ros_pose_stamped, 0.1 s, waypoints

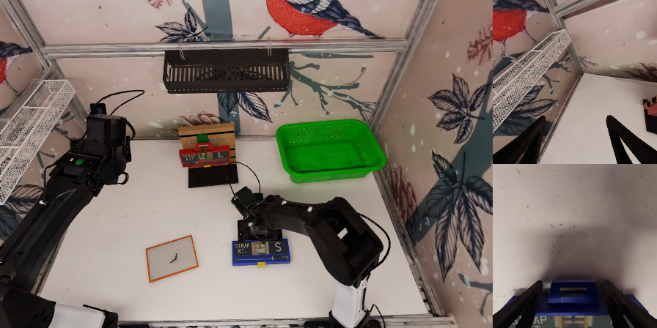R 289 -97 15, 22 0 -97, 2 -100 0, 82. L 400 327 337, 72 55 -43, 43 -84 -34, 83. Camera -116 -58 876, 63 0 -77, -2 -100 -1
right_pose: {position: {x: 0.2887, y: -0.0974, z: 0.0152}, orientation: {x: -0.994, y: -0.010, z: -0.113, w: 0.001}}
right_gripper: {position: 0.0820}
left_pose: {position: {x: 0.3999, y: 0.3270, z: 0.3372}, orientation: {x: -0.839, y: -0.111, z: -0.462, w: 0.264}}
left_gripper: {position: 0.0825}

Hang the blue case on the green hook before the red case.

right_pose: {position: {x: 0.2886, y: -0.0975, z: 0.0151}, orientation: {x: -0.994, y: -0.011, z: -0.112, w: 0.000}}
right_gripper: {position: 0.0819}
left_pose: {position: {x: 0.3978, y: 0.3302, z: 0.3342}, orientation: {x: -0.839, y: -0.117, z: -0.455, w: 0.274}}
left_gripper: {position: 0.0844}
